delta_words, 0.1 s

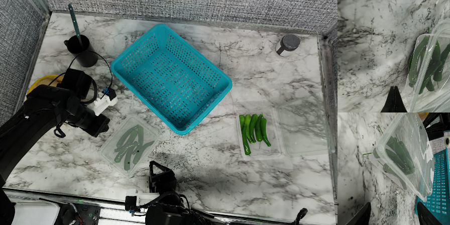R -52 707 14, -46 54 71, 8 -77 64, 64. L -214 698 154, 28 96 -8, 81 -28 -51, 0. Camera 756, 0 96 29, 100 0 0

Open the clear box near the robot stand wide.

R left 1 up 1 away 1 tipaway 0 open 1 L right 0 tipaway 0
